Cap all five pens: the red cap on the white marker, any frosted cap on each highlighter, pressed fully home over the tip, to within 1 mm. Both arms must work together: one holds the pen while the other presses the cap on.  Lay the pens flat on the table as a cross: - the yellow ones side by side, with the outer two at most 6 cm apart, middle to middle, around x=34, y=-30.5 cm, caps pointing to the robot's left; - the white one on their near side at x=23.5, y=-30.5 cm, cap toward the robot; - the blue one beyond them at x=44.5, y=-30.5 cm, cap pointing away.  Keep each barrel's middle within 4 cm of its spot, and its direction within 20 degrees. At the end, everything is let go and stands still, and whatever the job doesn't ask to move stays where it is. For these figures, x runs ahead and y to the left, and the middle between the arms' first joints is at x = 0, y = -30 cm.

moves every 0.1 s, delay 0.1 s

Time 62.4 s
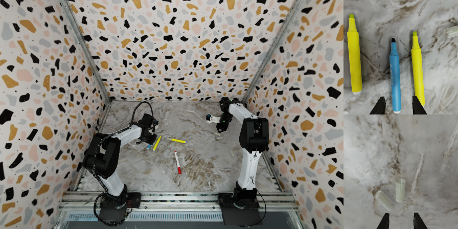C550 R587709388499600499547501588029 L470706371515594529591498458032

L499499504
hold
hold
hold
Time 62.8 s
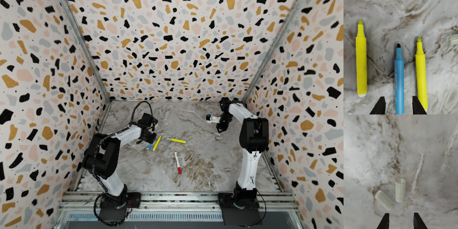C550 R587709388499600499547501588029 L470706372515594531591499459032

hold
R500502501501501501500 L500503499
R500505502 L499505500
R499511502 L498510499501500500500
R499516501501501500500 L498514499
R499523499 L498519499
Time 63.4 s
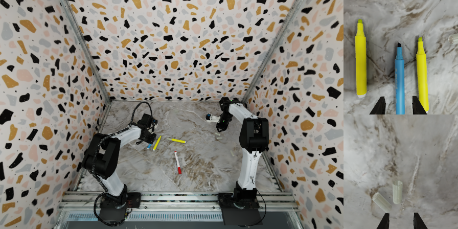C550 R587709390498600502547499588029 L469709371515594531592499460032

R500529496 L500520502
R500529495 L500522504
R500528495498501500500 L500525502
R501522496 L500524500498501500500
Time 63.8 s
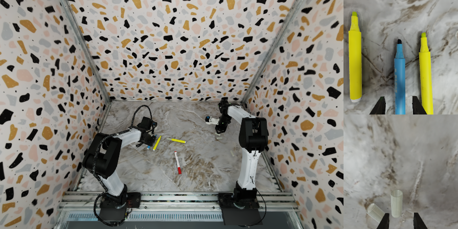C550 R587716389498600501547500588029 L469713371515593533592499460032

R501518495498501500500 L500519500
R500513495 L500513501
R500510494 L501510500
R500508494 L501509499
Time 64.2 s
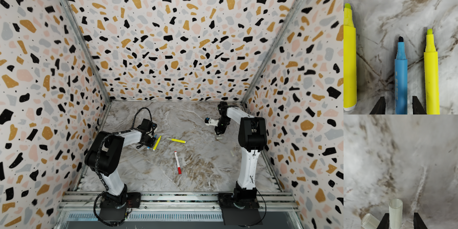C550 R587719390498600502547499588029 L468716371515593533592499460032

R500508493497501500500 L501509498497501501500
R500508493497501500500 L501509498497501501500
R500507493497501500500 L501509497497501501500
R500505495 L501507498497501501500
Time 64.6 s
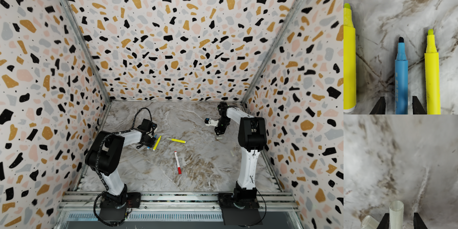C550 R587720389498600500547501588029 L468717371514594532592499460032

R500502498 L501503500
hold
L502499501
L502498501
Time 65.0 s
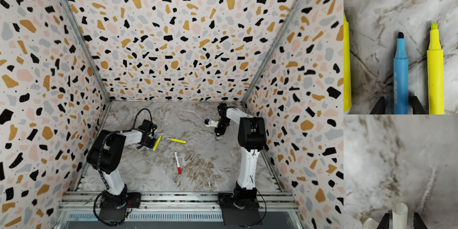C550 R587721388498600500548501588029 L468718370514594531592499460032

L501498501
L501498501
hold
hold
hold
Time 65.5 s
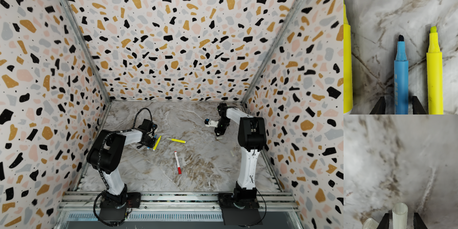C550 R587721388498600500548501588029 L468718371514594531592499460032

hold
hold
hold
hold
R500500500500500500471 L500500501501500500469
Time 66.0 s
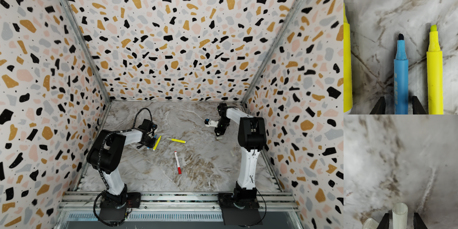C550 R587721388498600500548501588029 L468718371514594531592499460032

R500500500500500500471 L500500500500500500469
R500500500500500500487 L500500500500500500486
R500500500500500500487 L500500500500500500487
R500500500500500500487 L500500500500500500487
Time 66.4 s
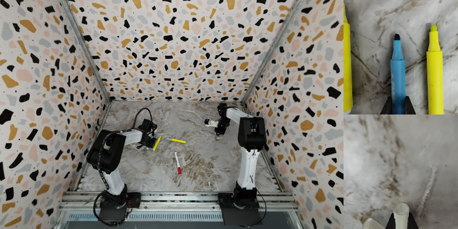C550 R587721388498600500548501588014 L468718371514594530592499460014

L500500500500500500487
R500494500 L500495500
R500489500 L500490500
R500477500 L500479501
R500466501 L500469501
R498458502502499500490 L501462500501501499490
R496455501503498499490 L502460498502501498490
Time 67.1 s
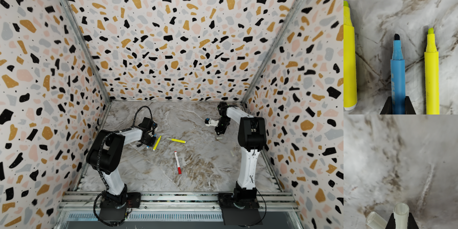C550 R587717389498600498548502588014 L468713371514594530592499460014

R483460499509489497490 L510469492498505493490
R470464500515481495490 L518480486494508489490
R448469499524468494490 L530487480490513483490
R435474501530460493490 L538489477488516478490
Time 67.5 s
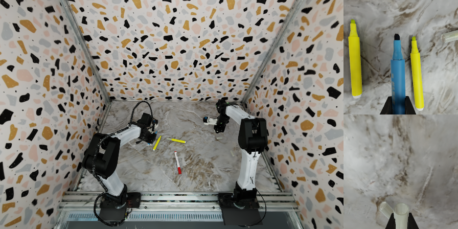C550 R578711386500600504535496594014 L472706370523594526589491455014

R425476502535454496490 L545490475485519475490
R419474506539451499490 L548491474483520474490
R416472507541451505490 L549493473481521474490
R413470508541452509490 L549492471479521474490
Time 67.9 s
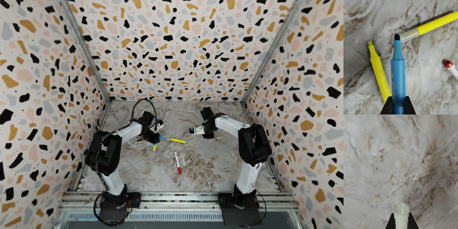C550 R553711378493596527486472595014 L484704365546589507576465445014

R417470507538456512490 L547491472480520476490
R419469504534460515490 L544490474481518479490
R435471502527470513490 L534491479484514484490
R448472501521478512490 L527492484487510488490
